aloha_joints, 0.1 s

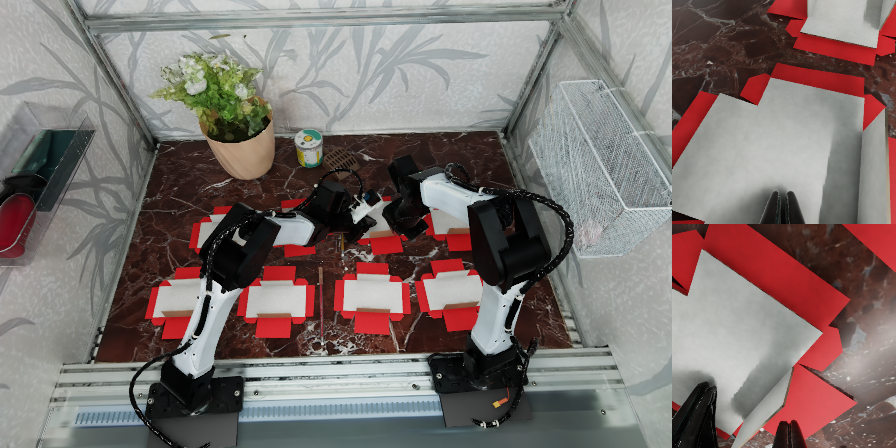R joints 16 108 72 -44 -6 75, 355 -181 48, 14 13 -98, -83 -52 -19, 0. L joints -39 137 85 15 27 20, 408 -125 16, 26 -79 -55, -95 -31 0, 2. Camera -154 3 903, 54 -3 -84, -8 -100 -2
[-0.673, 2.390, 1.479, 0.269, 0.467, 0.347, 0.02, 0.281, 1.878, 1.252, -0.766, -0.099, 1.309, 0.00]

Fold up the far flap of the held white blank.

[-0.672, 2.419, 1.470, 0.226, 0.459, 0.343, 0.02, 0.260, 1.883, 1.317, -0.819, -0.116, 1.337, 0.00]
